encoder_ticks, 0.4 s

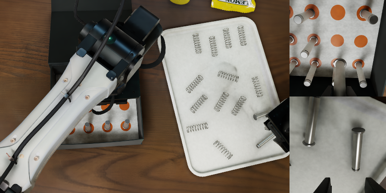R joints -25 102 69 -58 -3 29, 283 -375 70, 1 3 -100, -81 -59 -3, 29. L joints -38 126 122 -86 0 -42, 343 -6 148, 1 0 -100, 8 -100 0, 10. Camera 158 1 872, 24 -10 -96, 0 -99 11
1769,3204,2834,1388,2018,2380,29,1621,3479,3438,1069,2048,1575,10

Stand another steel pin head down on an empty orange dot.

1761,3214,2830,1394,2039,2370,30,1622,3479,3434,1070,2045,1575,0
